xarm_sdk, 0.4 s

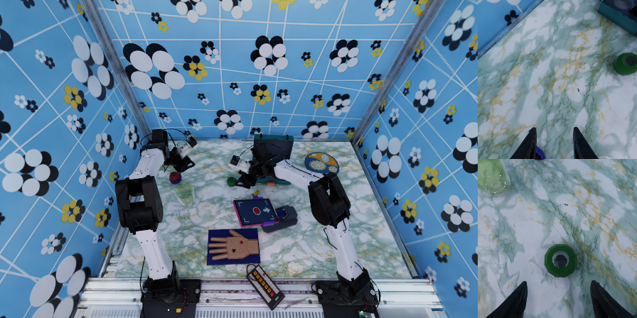R 440 70 68, 17 67 -72, 96 -27 -2, 64. L 484 292 130, 46 -46 -77, -75 -66 -5, 36. Camera -119 67 883, 64 0 -77, 1 -100 0
right.set_servo_cartesian([439.8, 70.5, 68.4, -178.6, -43.8, 73.4])
right.set_gripper_position(594)
left.set_servo_cartesian([484.0, 291.9, 129.5, -175.9, -39.9, -51.3])
left.set_gripper_position(335)

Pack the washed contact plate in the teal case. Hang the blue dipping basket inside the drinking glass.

right.set_servo_cartesian([441.9, 69.5, 72.3, -179.0, -44.2, 73.0])
right.set_gripper_position(592)
left.set_servo_cartesian([482.7, 332.5, 129.3, -179.8, -38.9, -53.7])
left.set_gripper_position(329)
